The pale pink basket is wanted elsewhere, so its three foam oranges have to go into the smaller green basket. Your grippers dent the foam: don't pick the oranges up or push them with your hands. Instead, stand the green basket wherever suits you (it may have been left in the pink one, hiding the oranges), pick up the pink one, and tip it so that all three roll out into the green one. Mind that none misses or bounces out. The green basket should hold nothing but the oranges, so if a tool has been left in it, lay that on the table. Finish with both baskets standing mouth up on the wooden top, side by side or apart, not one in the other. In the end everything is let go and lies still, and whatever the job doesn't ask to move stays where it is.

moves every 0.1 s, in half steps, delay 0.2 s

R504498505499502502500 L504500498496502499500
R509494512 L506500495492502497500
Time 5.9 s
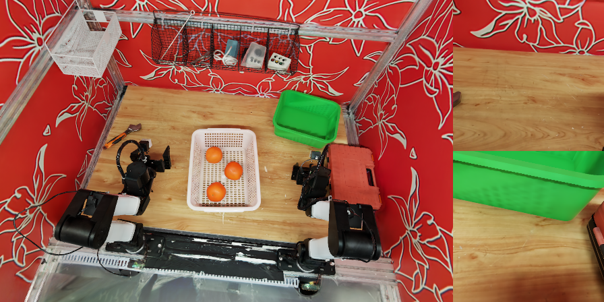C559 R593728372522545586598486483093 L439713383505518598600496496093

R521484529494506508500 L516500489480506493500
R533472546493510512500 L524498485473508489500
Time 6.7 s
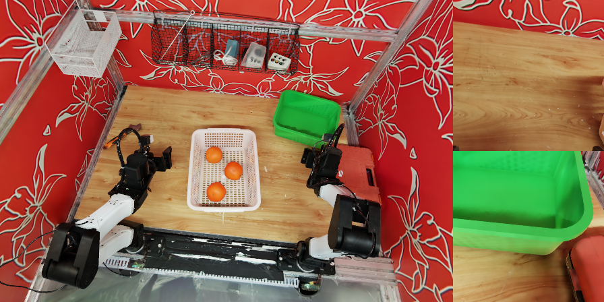C559 R605717386525552582596495474086 L445712379515541590598485491076

R541496542474506528484 L546514467443514482487
R543500543474504528489 L547512465445514480492
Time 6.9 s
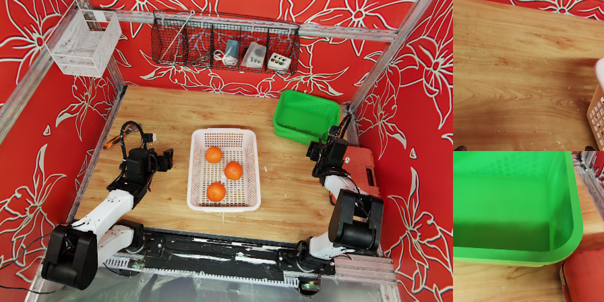C559 R609714390525556579596499471077 L448713378520552583597480490066

R544504544472502527489 L546514460445514480493
R546508542472500527494 L544510458445514480500
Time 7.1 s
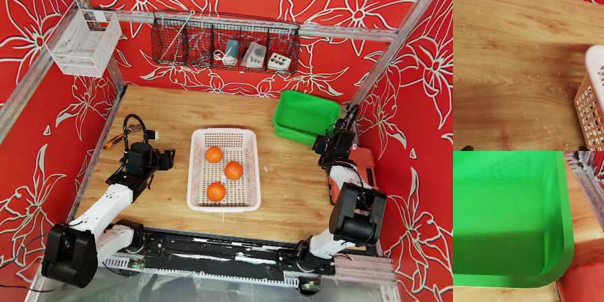C559 R613712395523561576595502469066 L451713376524561576596474489059

R544512541473500525500 L547506458445514480500
R542516540473498525500 L549504459446514481500
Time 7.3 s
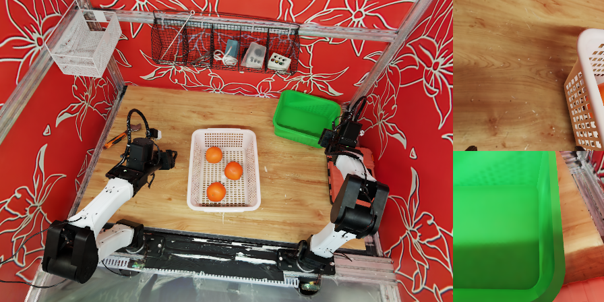C559 R618711400521566572595505468061 L454715374529569566595469491057

R539520538473496525500 L550504458448514483500
R533520533475496523500 L546502460451514485500
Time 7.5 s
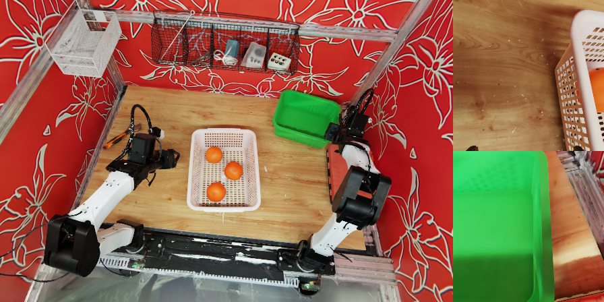C559 R623711405518570569594508467061 L457715372534575556593464492057

R521522519480496520500 L537500465460510487500
R510522507482496517500 L536496467463510486500
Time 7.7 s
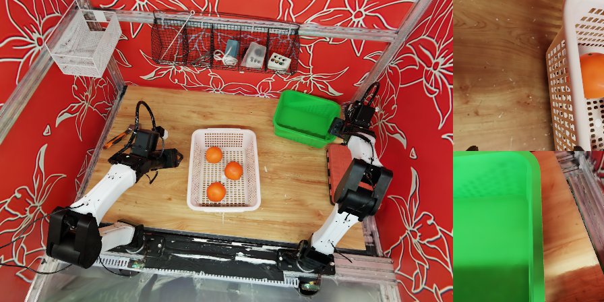C559 R627711409515574566593511466061 L461716369538581545592460494057

R503520502485494513500 L537494468463510486500
R505514504489496511500 L535492474465510486500
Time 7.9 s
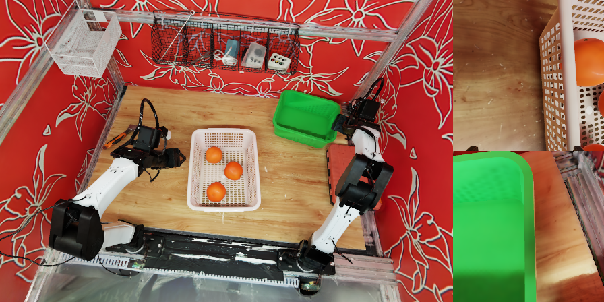C559 R629712411512577563593513466061 L463717367541583537591458496057

R502512501492496507500 L533492477469508488500
R500512497495496506500 L528492476473508489500
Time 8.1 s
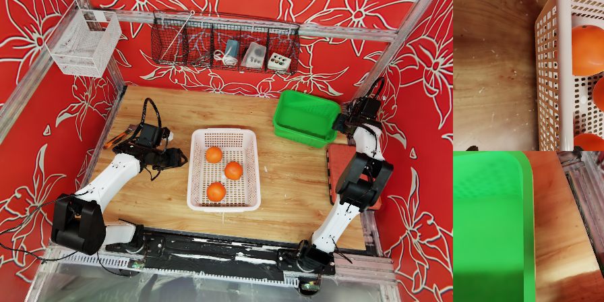C559 R629713411510578561593515466061 L465717366544585529589455497057

R498510499496496505500 L527490478474506491500
R500508500 L526488479476506489500
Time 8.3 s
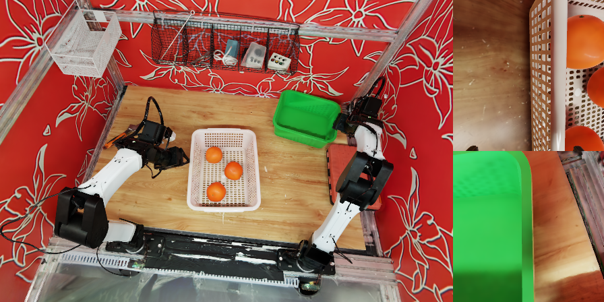C559 R629713411509579560593515466061 L467717365545586523589454499057

R502506501 L521488483482504491500
R502506501 L519488485483504492500
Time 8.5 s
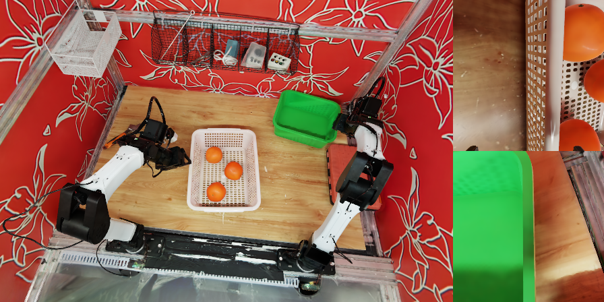C559 R629713411509579560593515467061 L468717364547586518588452501057

R502506501 L519488485483504492500
L517488491486504492500
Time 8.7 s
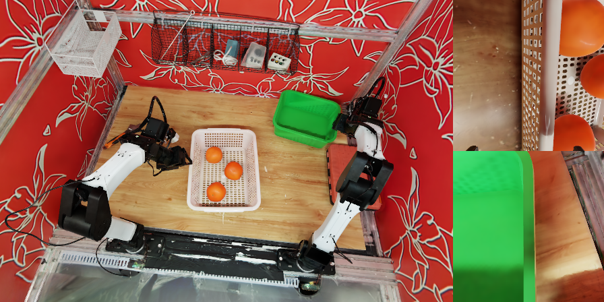C559 R629714411508580560593516467061 L469717363548586514587451502057

L513488493489504494500
L510488493494502495500
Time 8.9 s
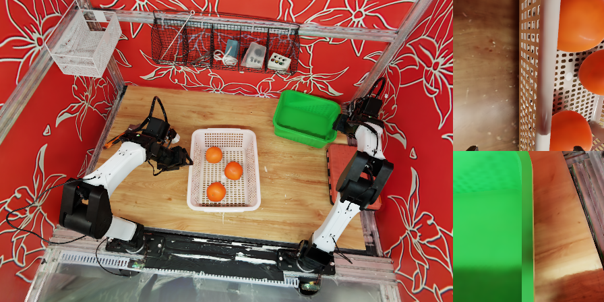C559 R629714411507580559593516467061 L470717362549586511587450503057

L508488496495502496500
L508488496
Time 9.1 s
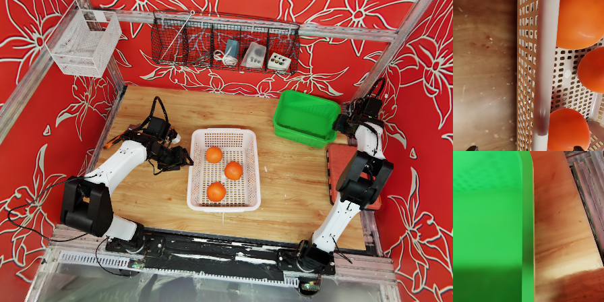C559 R629714411507580560593516468061 L470717362549586510587450503057

L508488496
L507490498
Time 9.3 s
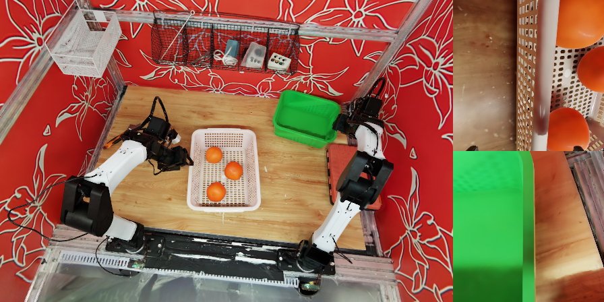C559 R629714411507580560593516468061 L471717362550586510586450503057

L505494496
hold
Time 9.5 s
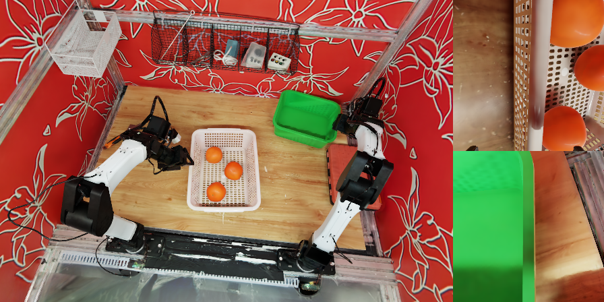C559 R629714411507580560593516468061 L471716362551586509586449503057

hold
hold
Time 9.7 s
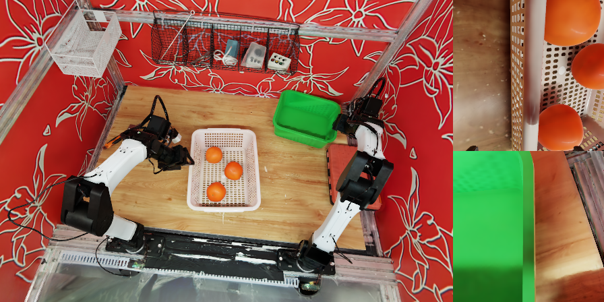C559 R629714411507580560593516468061 L471716361551586508586449503057

hold
hold
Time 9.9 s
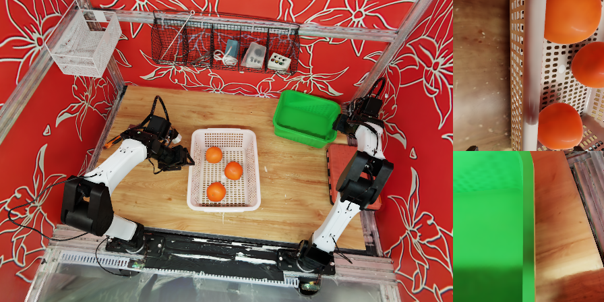C559 R629714411507580560593516468061 L471716361551586508586449503057

R502504504 L505506504
R501510508 L509512504
R503528522 L521532506
R502542537 L531548512
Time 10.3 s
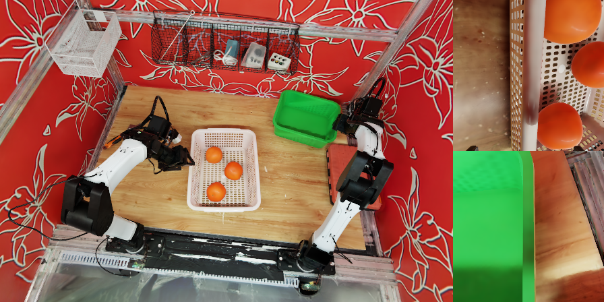C559 R629715411507580559593516468061 L472716361551586507586449503057

R502550547 L533562513
R503548545 L529564512
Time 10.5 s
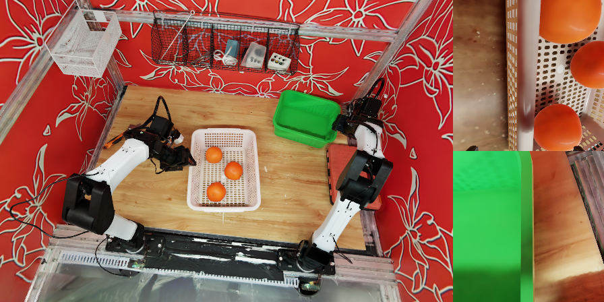C559 R630718413506581559593517467061 L475718361552585507585448502057

R498534542 L521552516504494501500
R498522539505500496500 L512538517507494500500
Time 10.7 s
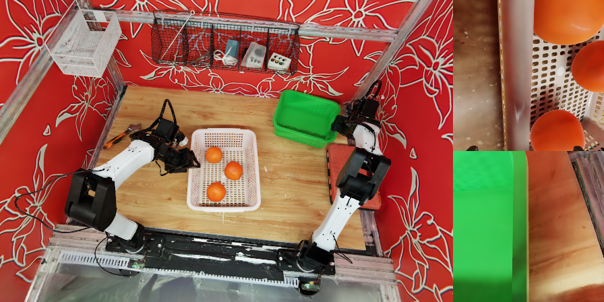C559 R631724415506582558593517467061 L478723361552585505585448503057

R500512536505502496500 L506528515506494502500
R501510531505502496500 L501524511505496504500
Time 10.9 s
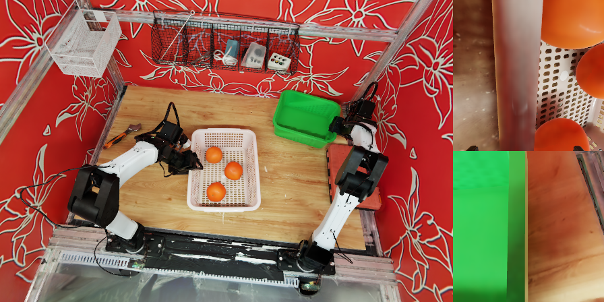C559 R631727418505582558593517468061 L480725362552585505585447503057

R501512526 L498524506505496504500
R499512522 L496522505504496505500
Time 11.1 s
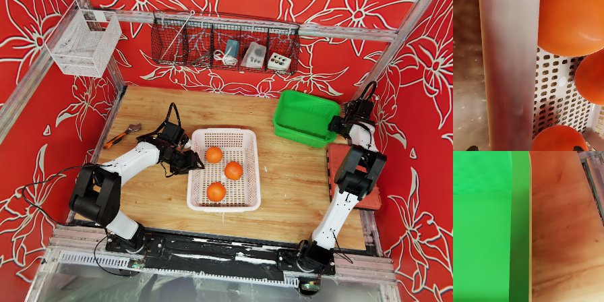C559 R631728420505581559593517469061 L481726362553585506585447503057

R498512519 L495522504504498505500
R498510519 L493520502
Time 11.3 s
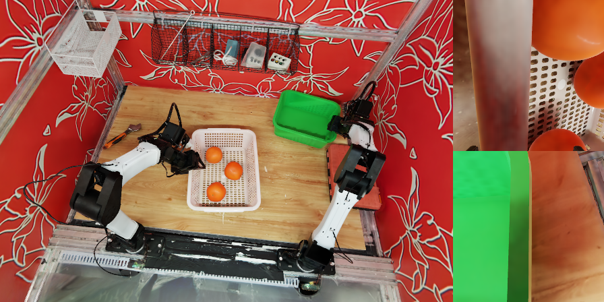C559 R631729421505581559593517469061 L481727363553585507585447503056

R498510519 L492518501
R498508519 L492518501
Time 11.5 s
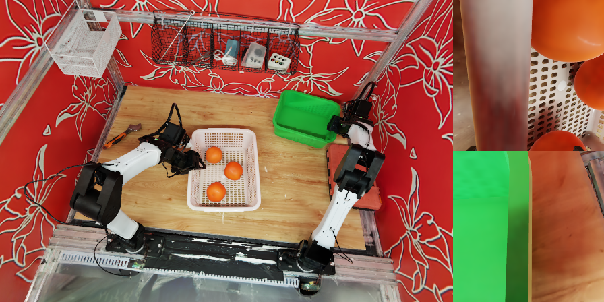C559 R631730422505581559593517469061 L481727363553585507585447503056

R496504515 L490516500
R497502510 L493514500
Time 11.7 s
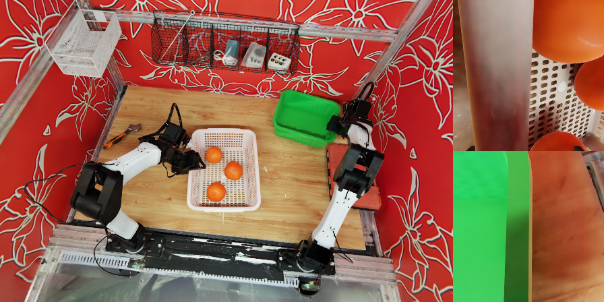C559 R631731423505581559594517469061 L481727363552585507585447503056

R498498509 L496510499
R498498509 L497504500
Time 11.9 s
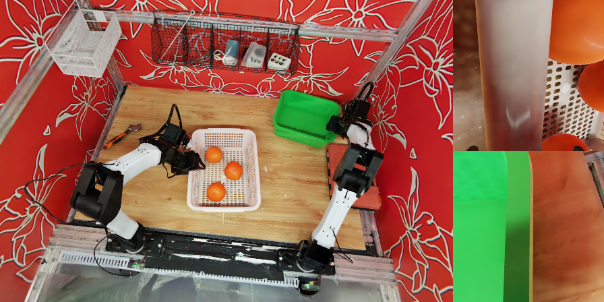C559 R631732423505581559594517469061 L481729363551585508586448503056

R498498509
R497498508
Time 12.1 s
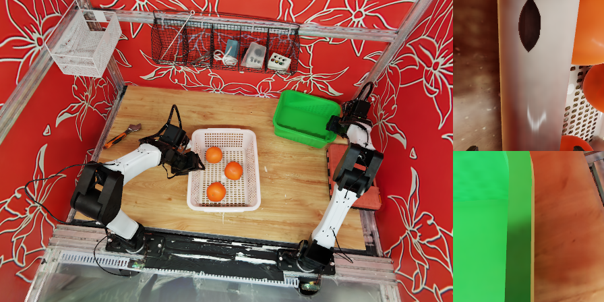C559 R631732423505581559593517469061 L480729363551586508586449503056

R499500504
hold
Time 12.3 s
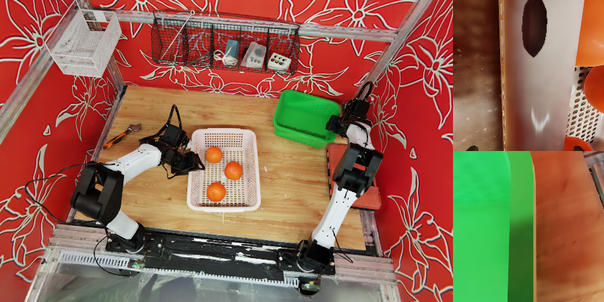C559 R631731424506580559593517468061 L480729363551586509586449503056

hold
hold
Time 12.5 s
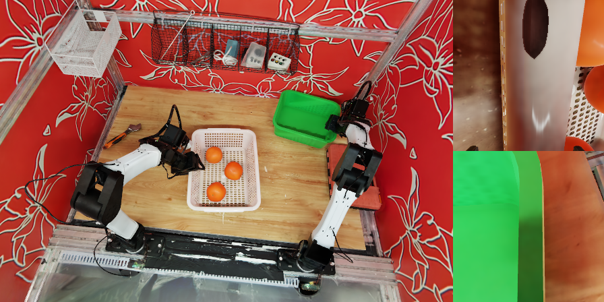C559 R630731424506580560593516468061 L480729363551586509586449503056

hold
hold
